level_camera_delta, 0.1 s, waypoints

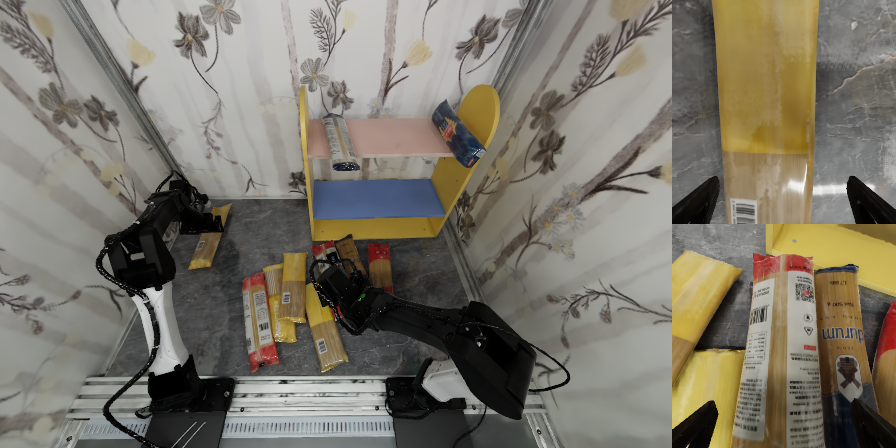R 14 707 341, -16 72 68, 94 -11 33, 94. L -483 743 573, 7 96 28, 100 -8 4, 94. Camera 800, 1 77 64, 100 -1 0

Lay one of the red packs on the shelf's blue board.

R499536501500501500501 L530451476516494505501
